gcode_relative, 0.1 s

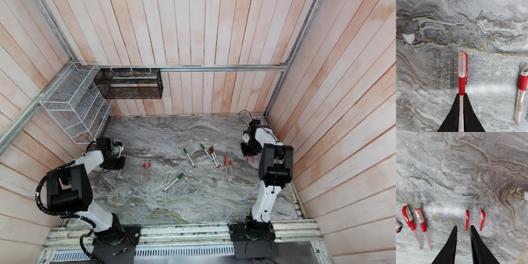R 381 -354 46, 7 3 -100, 2 -100 -3, 24. L 338 365 34, 29 -3 -96, -5 -100 1, 8. Camera -122 -56 889, 63 -2 -78, -3 -100 0

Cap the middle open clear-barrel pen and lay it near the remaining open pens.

T1 G91 G1 X-0.1 Y0.3 Z0.3 A0.0 B0.0 C0.0 S23.5
T2 G91 G1 X0.6 Y0.1 Z0.3 A0.0 B0.0 C0.0 S0.0
